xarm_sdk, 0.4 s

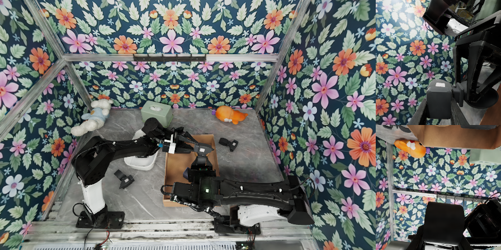R 185 -136 253, 97 -6 -24, 4 100 -9, 34. L 224 -103 289, -44 -89 9, -52 17 -84, 29. Camera -157 -83 882, 64 1 -77, 3 -100 1
right.set_servo_cartesian([185.4, -136.2, 253.2, -160.2, 75.2, -162.9])
right.set_gripper_position(311)
left.set_servo_cartesian([224.2, -103.2, 289.2, -83.7, -32.7, 150.2])
left.set_gripper_position(268)

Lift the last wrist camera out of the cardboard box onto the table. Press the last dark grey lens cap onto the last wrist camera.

right.set_servo_cartesian([184.0, -132.3, 252.0, -159.9, 75.2, -162.6])
right.set_gripper_position(0)
left.set_servo_cartesian([226.4, -104.9, 288.1, -83.5, -33.2, 150.6])
left.set_gripper_position(423)
